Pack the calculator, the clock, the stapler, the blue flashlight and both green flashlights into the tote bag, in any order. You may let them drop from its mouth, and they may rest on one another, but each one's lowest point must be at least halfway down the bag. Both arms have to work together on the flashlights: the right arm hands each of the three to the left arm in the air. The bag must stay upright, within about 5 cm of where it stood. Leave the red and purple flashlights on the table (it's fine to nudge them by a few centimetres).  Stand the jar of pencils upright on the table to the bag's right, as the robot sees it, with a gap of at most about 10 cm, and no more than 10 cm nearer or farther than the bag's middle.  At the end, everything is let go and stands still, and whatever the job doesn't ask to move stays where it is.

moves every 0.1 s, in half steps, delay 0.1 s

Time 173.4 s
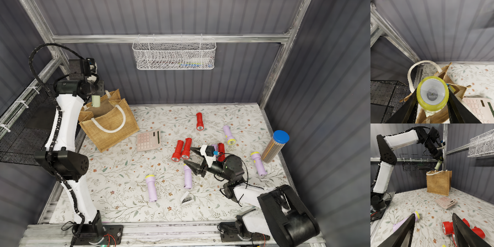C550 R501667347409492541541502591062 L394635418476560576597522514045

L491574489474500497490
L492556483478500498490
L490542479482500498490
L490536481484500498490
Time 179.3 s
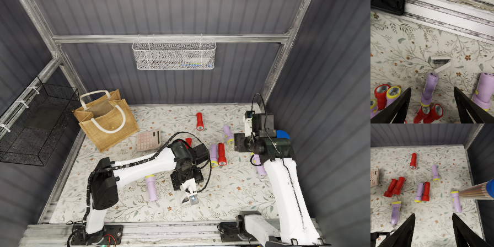C550 R558654355499578562600500502062 L503694323513599490405509471077

L471536471482504520500
L473536471482504520500
L475532473484502518500
L480520480488502515500
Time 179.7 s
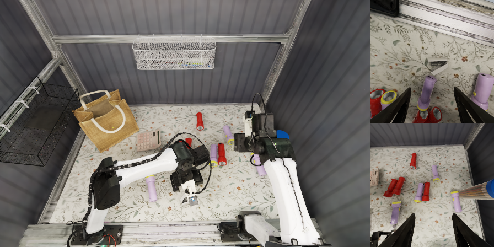C550 R558654355499578562600500502062 L501697322508599486404504472077

L485506486493502507500
L493500491
L498498496
hold
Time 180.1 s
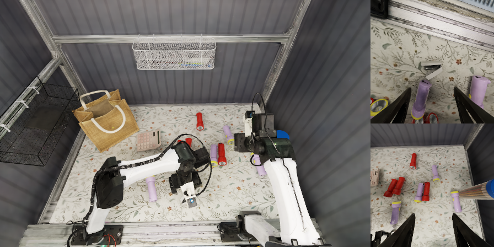C550 R558654355499578562600500502062 L499698319504598482404498473077

hold
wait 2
L503522490502496500500
L508542477502492500500
L509562473502492500500
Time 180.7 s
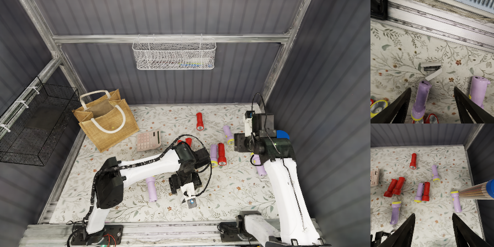C550 R558654355499578562600500502062 L499701317502598481404497473077

L514566481502490496500
L516560498505490492500
L515556508505490492500
L515548510505492492500
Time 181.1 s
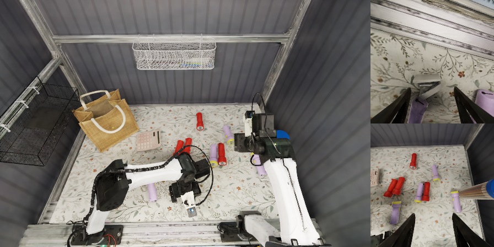C550 R558654355499578562600500502062 L499710314501598481404496472077

L513544509503492494500
L509534507502494496500
L505526507502494498500
L504518504502494500500
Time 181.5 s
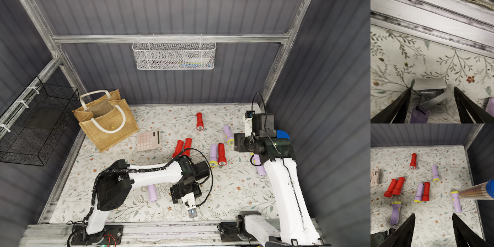C550 R558654355499578562600500502062 L500714314504598483404499472077

L502514504500494500500
L500514504500494502500
L500514504
L498514502
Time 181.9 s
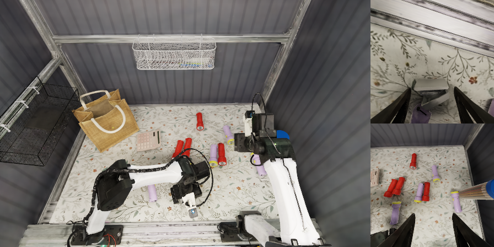C550 R558654355499578563600500502062 L500714315505598483404499471077

L498510502
L498504502
hold
hold
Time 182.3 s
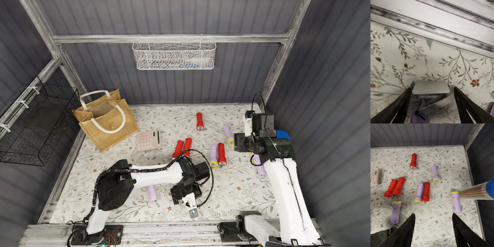C550 R558654355499578563600500502062 L500716314504598483405499469077

hold
L500500502500500500460
L500500502500500500460
L500500500500500500460
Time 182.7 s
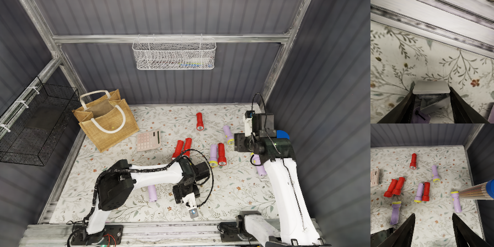C550 R558654355499578563600500502062 L500716314504598483405499469054

L500498500500500500460
L500498500500500500460
L500498500500500500460
L500466500
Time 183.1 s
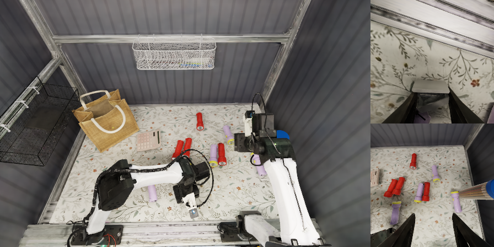C550 R558654355499578563600500502062 L500716314504598483405499469050

L500432500
L486380515503486494490
L475340530505472486490
L443334550507446475490
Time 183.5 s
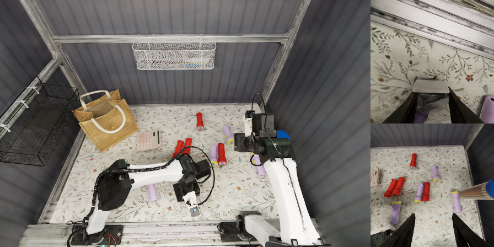C550 R558654355499578563600500502062 L500709315504598483406498467050

L424340573510424465490
L411368579508410461490
L415396580506406458490
L425410583506406456490
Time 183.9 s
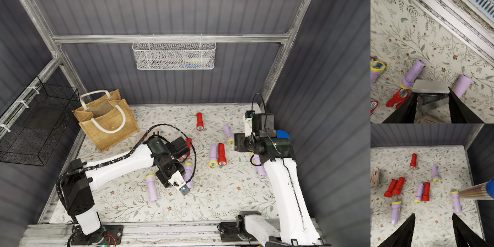C550 R558654355499578563600500502062 L484686329525597495430514430050

L430408589511404453490
L427400599513404451490
L423396603515404449490
L416396608517404450490
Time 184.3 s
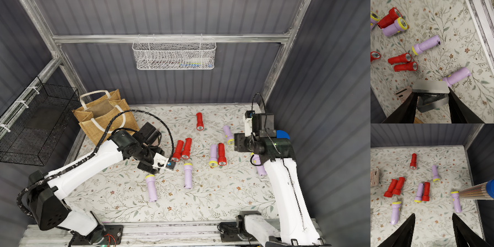C550 R558654355499578563600500502062 L468675343539591516478526406050

L410398609517404450490
L404396613519406452490
L400394616519408452490
L397392620521410452490
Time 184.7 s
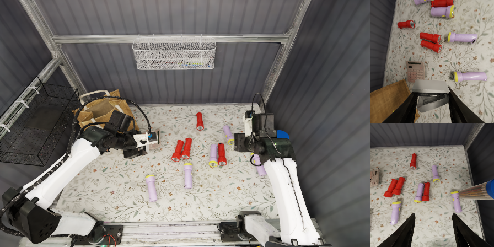C550 R558654355499578563600500502062 L450666360539583541532529410050

L395382624527412455490
L394374628531412455490
L390378631531412457490
L382392635528412461490
